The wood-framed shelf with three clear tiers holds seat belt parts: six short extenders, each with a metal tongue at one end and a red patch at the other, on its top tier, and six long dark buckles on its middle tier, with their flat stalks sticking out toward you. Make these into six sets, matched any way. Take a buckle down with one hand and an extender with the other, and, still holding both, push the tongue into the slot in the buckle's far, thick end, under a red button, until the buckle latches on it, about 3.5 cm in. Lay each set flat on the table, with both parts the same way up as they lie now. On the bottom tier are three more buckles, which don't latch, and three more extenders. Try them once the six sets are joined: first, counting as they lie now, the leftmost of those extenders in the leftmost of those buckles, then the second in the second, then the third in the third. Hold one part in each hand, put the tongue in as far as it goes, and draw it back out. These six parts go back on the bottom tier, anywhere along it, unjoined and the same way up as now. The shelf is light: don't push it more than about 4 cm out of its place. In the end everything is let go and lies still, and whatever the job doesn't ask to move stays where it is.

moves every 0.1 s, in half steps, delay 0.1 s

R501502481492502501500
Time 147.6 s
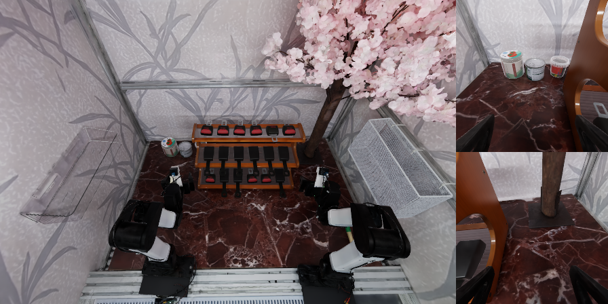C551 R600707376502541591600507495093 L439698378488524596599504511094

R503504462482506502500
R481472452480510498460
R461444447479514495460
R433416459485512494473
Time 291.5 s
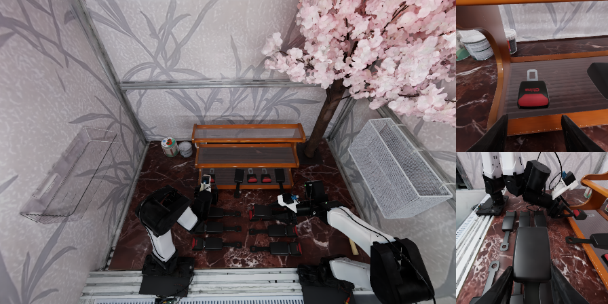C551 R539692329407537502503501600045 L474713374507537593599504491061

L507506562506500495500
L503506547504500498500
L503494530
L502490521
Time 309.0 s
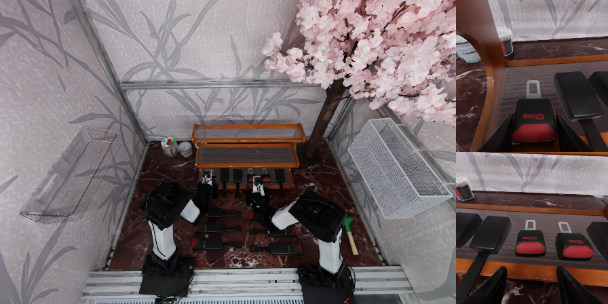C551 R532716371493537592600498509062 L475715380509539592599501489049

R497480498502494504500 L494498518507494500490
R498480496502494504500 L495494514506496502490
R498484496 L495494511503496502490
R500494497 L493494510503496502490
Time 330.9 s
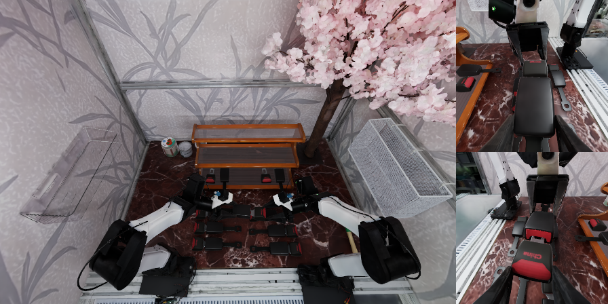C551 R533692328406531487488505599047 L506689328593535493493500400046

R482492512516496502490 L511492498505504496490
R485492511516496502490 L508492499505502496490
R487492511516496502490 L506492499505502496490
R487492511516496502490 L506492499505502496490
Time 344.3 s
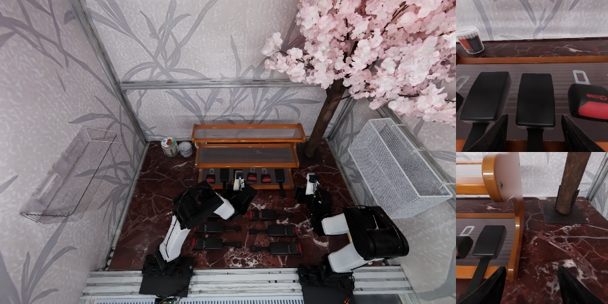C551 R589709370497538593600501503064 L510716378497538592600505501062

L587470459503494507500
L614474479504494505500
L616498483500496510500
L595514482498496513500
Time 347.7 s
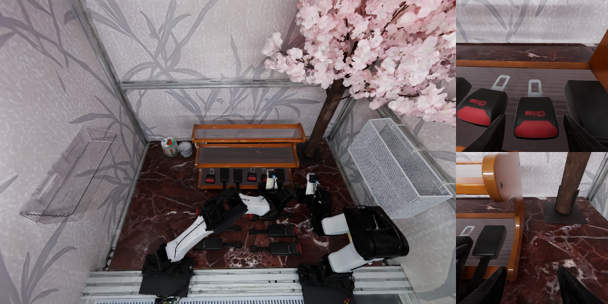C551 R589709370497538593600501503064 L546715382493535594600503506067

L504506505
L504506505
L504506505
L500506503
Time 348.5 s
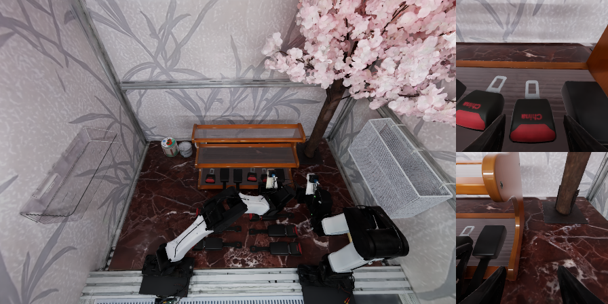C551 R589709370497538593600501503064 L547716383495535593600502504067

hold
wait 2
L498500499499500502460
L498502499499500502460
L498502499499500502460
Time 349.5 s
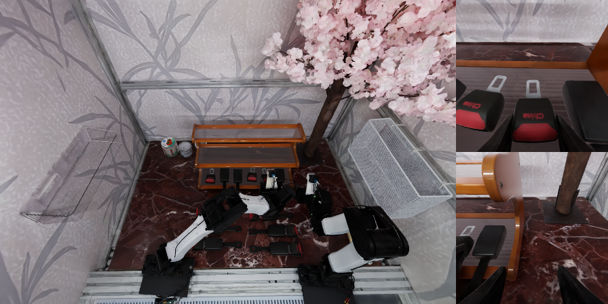C551 R589709370497538593600501503064 L547716383495535593600502504049

L488474486497498508490
L492444460498500506490
L500416436
R493498500498506499500 L507390421504524491490
R487498498497514500500 L519364415513544475490
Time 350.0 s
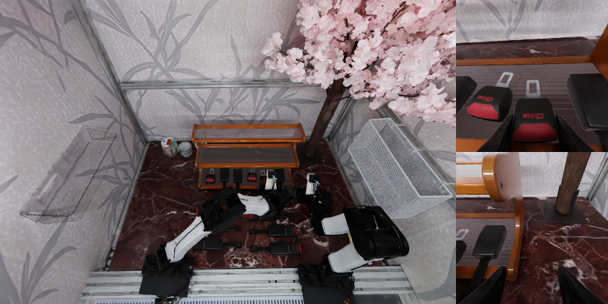C551 R589709370497538593600501503064 L544714378494539592600508503049

R456492503502516501500 L497366419516570472490
R430488508506516502500 L491364434519586467490
R419500513509512504500 L472382433518594471490
R425514515508510506500 L465394433518598476490
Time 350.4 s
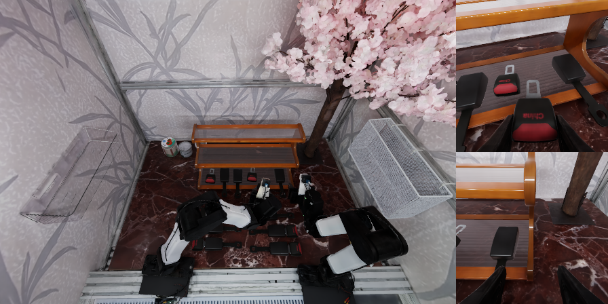C551 R579707369498537593600500503064 L536708363524542588595507471049

R447532509500506503500 L459406423514602478490
R459528505498500503500 L459414413512606479490
R477510508 L456422404508606479490
R489502509 L453432394505608479490
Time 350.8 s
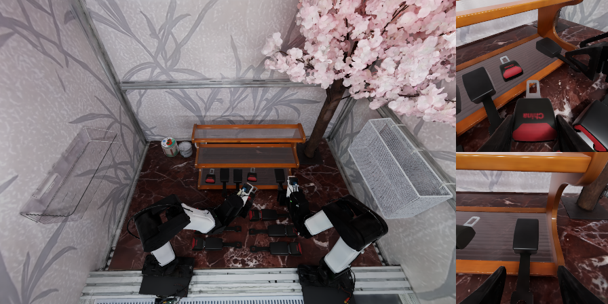C551 R569713369497539592600499504064 L519705352558546567575503434049

R493498510503504502500 L451434393505606479490
R494498508 L448440388502604480490
R494498508 L443440387504600478490
R495500506 L437440385503600475490
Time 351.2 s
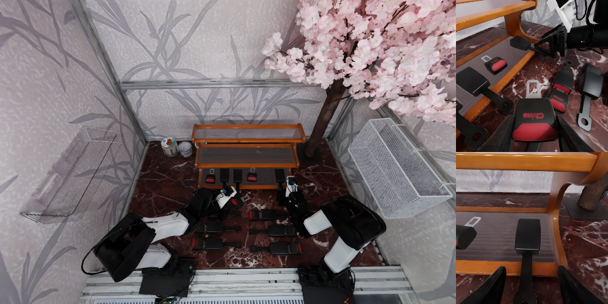C551 R568713369497539592600499504064 L505700342582543538544495410049

R495500506 L439446397505588476490
R498498503 L445446409505576476490
L459438431511562478490
L467440447514550481490
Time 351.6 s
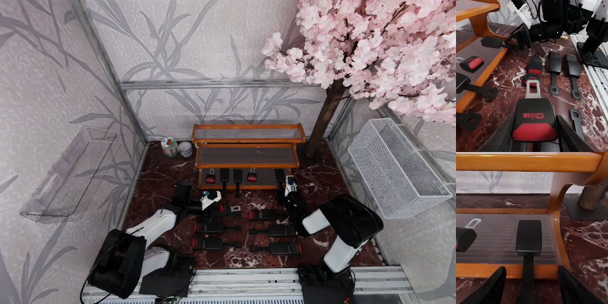C551 R568713370498538592600500503064 L493696333591540509513491401049

L478452472515536486490
L487460491518526488490
L496464495517518487490
L502464494514512488490
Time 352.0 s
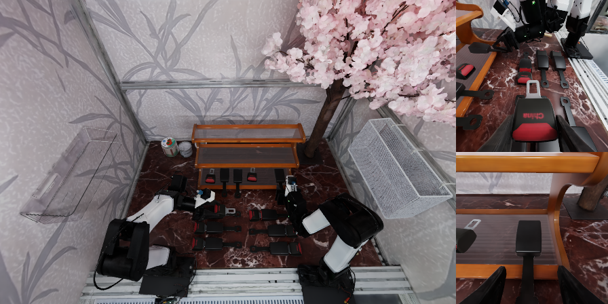C551 R568713370498538593600500502064 L488694331592539497499495400049

L506464492511508485490
L508462496508506486490
L508462499508506486490
L508460499508504486490
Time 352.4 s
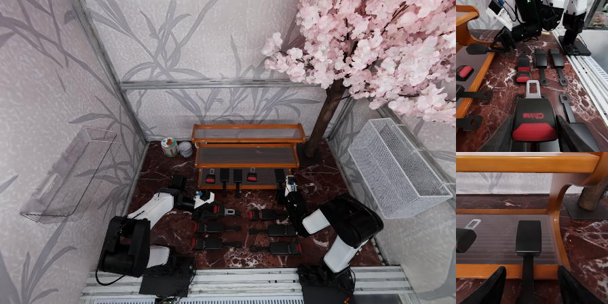C551 R568713370498538593600500502064 L488694330592539495496497400049

L507464500507504487490
L506472499505502489490
L504482501503502492490
L503492500
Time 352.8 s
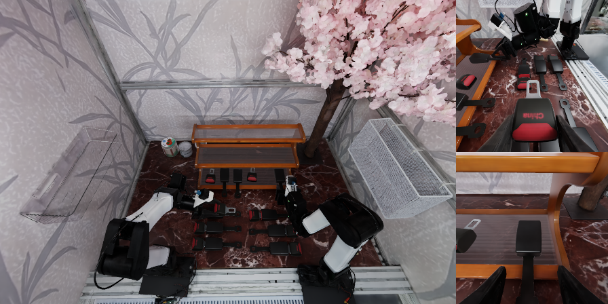C551 R568713370498538593600500502064 L488690330594535495495501400049

hold
hold
hold
hold
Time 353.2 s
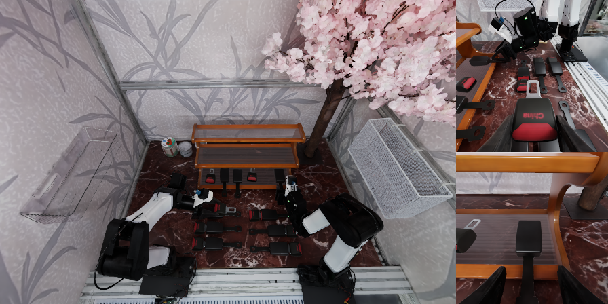C551 R568713370498538593600500502064 L489689330594533495494501400049

R495502521503500502500
R489504539508500503500
R490518555505500504500
R495530558503498502500
R503528547500498500500
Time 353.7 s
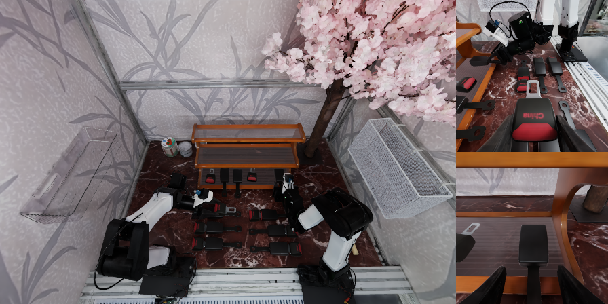C551 R566715376497537593600501502064 L489689330594533495494501400048

R508526533498500499500
R505514516
R503508510
R503506502
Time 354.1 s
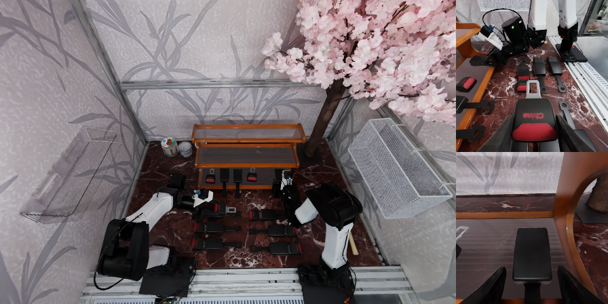C551 R566718381498537593600501501064 L489689330594533495494501400048

R503506502
R504506501
R504506501
R504506501
R502504501
hold
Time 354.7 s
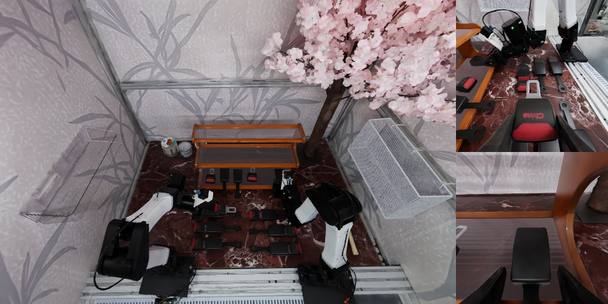C551 R567719381498537593600501502064 L489689330594533495494501400048

hold
hold
R500502500500500500460
R500502500500500500460
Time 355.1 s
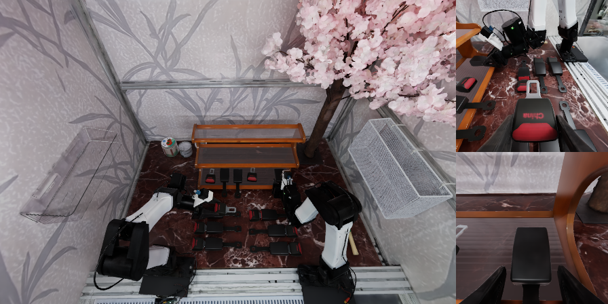C551 R567719381498537593600500502055 L489689330594533495494501400048

R500502500500500500460
R500502500500500500460
R500502500500500500460
R504496491492502497490 L518498513502496501490
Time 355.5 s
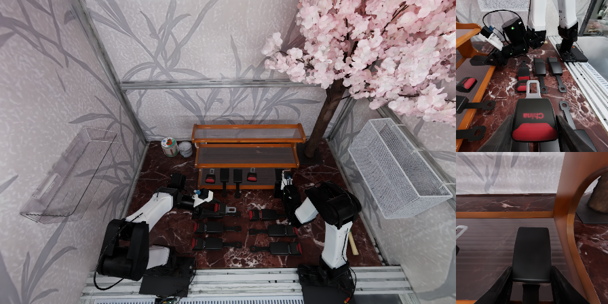C551 R567719381498537593600501502046 L489689330594533495494501400048

R507492483486502495490 L537494524504492501490
R506468457486500495490 L544500507503496500490
R502446432489498495490 L541510488494500501490
R481434410494478498490 L524512490492500501490
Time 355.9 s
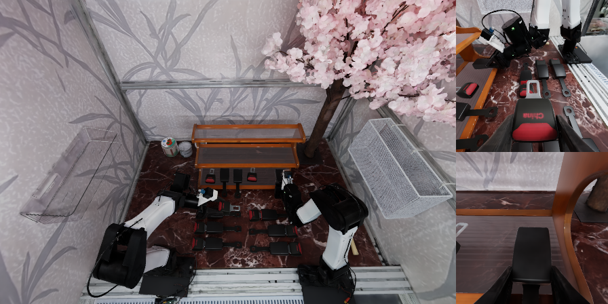C551 R567717379498541591600499502046 L494688331594533496494503400048

R457436402499458502490 L511510498
R441458401498432503490 L502510504
R427476400495412504490 L500510500
R425486399495404504490 L500512500
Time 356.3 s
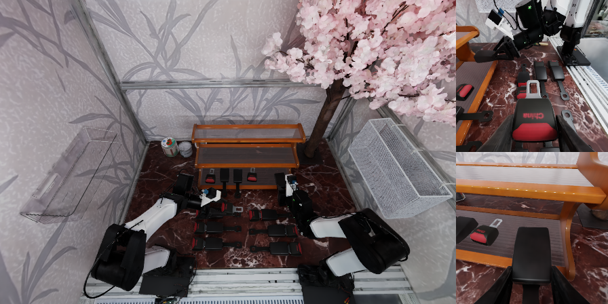C551 R562706365479540589597501523046 L496688330594533495494501400048

R429484397495402504490 L501512498
R431480391496402505490 L500512497
R432478386496400505490 L500510497
R436480384497402508490 L501506498
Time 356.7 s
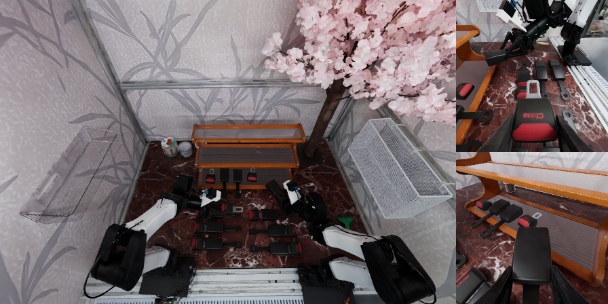C551 R555702354443540572579503561046 L496689330594534495495500400048

R440480382495402506490
R442470389499404509490
R445460391502406511490
R448458398502412511490
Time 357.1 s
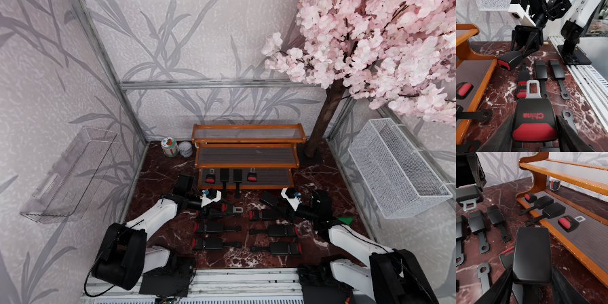C551 R547699341418540541547505588046 L496689330594534495495500400048

R453462402500418510490
R445470433503438507490
R437474457505456504490
R442484468502472504490
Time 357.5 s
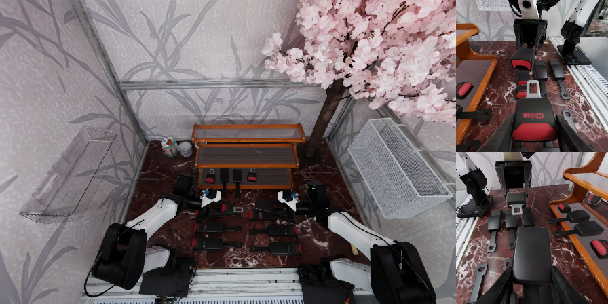C551 R539694334408538513514501599046 L496689330594534495495500400048

R455486477499484504490
R474488488499494504490
R485488494
R494492495
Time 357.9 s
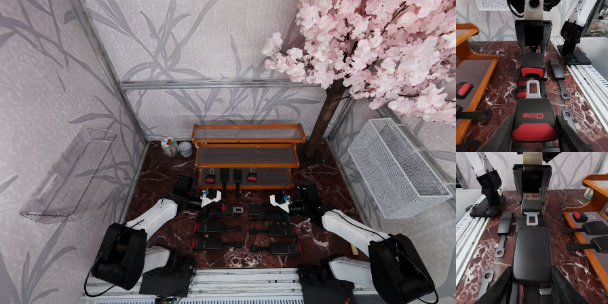C551 R532693331407537504504500600046 L496689330594534495495500400048

R497496493
R497496490
R497498490
R497498490
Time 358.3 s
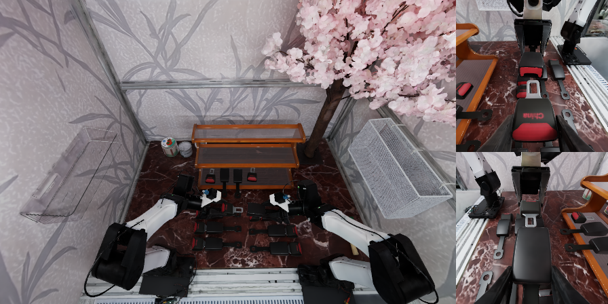C551 R532693331407537505505500600046 L496689330594534495495500400048

R499498492
R499498494
R501498496
R501498496
